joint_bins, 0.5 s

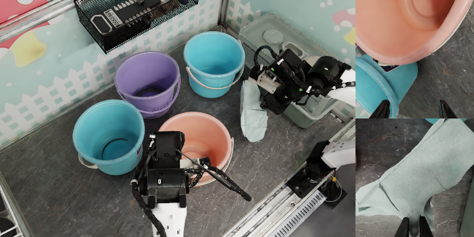R joints 13 65 67 -69 0 2, 242 -253 195, 39 7 -92, 19 -98 0, 9. L joints -37 75 81 -69 -7 79, 254 146 234, 44 -17 -88, -81 35 -47, 46. Camera 7 286 962, 41 -32 -86, -62 -79 0

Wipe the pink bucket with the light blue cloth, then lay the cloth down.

128 136 106 142 127 128 0 164 149 146 127 135 140 144
